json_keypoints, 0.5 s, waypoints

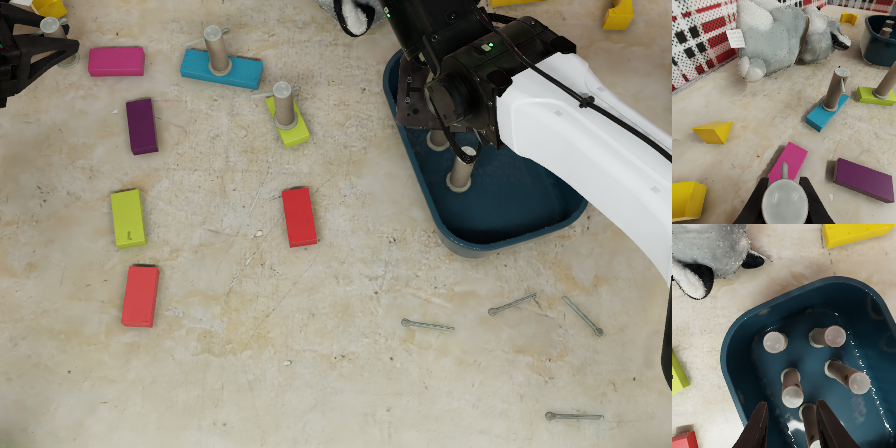R 421 -106 106, 46 -4 -88, -8 -100 0, 32. L 502 292 84, 45 -77 -44, -87 -50 -2, 20. Camera -2 0 853, 36 0 -93, 0 -100 0
{"right": {"points": [365.5, -101.4, 212.3, 423.5, -80.3, 106.1, 419.1, -132.6, 106.2]}, "left": {"points": [447.1, 384.7, 136.7, 484.5, 281.9, 83.5, 518.9, 301.7, 84.1]}}

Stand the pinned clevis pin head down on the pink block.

{"right": {"points": [367.4, -101.8, 208.3, 427.3, -78.3, 103.6, 423.1, -131.3, 102.8]}, "left": {"points": [449.4, 383.3, 132.0, 494.6, 284.0, 81.1, 512.0, 293.9, 81.0]}}
